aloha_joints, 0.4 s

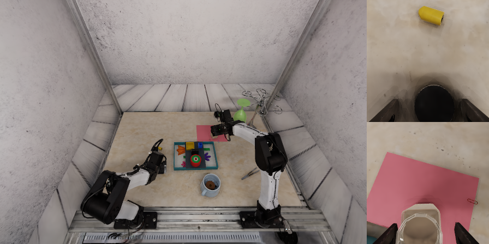R joints 18 119 87 -24 0 1, 506 -152 81, 56 15 -81, 28 -96 1, 69. L joints -23 80 23 3 -15 -19, 289 233 15, 61 3 -79, 2 -100 -2, 72. Camera -144 76 886, 67 0 -74, 0 -100 0
[-0.400, 1.390, 0.393, 0.045, -0.258, -0.324, 0.75, 0.307, 2.069, 1.519, -0.414, 0.006, 0.012, 0.72]

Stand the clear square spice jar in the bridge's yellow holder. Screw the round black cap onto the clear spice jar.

[-0.399, 1.406, 0.393, 0.081, -0.238, -0.317, 0.76, 0.307, 2.119, 1.551, -0.402, -0.017, -0.002, 0.72]
